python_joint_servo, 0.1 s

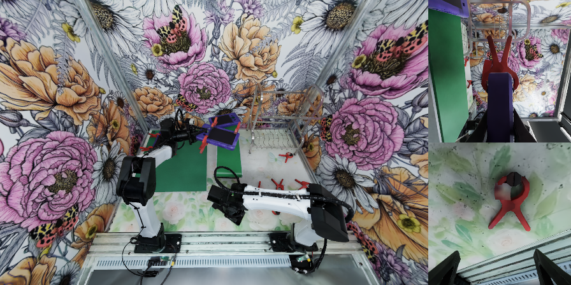R joints 69 99 67 -53 -1 102, 115 -5 67, 2 8 -100, -56 -83 -8, 92. L joints -6 111 73 42 72 -93, 452 100 275, 22 -98 1, 0 1 100, 22. Camera -65 58 796, 65 -1 -76, -1 -100 0
right.servo_j([1.201, 1.732, 1.168, -0.922, -0.012, 1.786])
right.gripper.move(0.092)
left.servo_j([-0.096, 1.941, 1.269, 0.733, 1.259, -1.630])
left.gripper.move(0.022)

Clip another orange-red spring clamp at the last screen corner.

right.servo_j([1.198, 1.764, 1.140, -0.937, -0.013, 1.792])
right.gripper.move(0.093)
left.gripper.move(0.000)
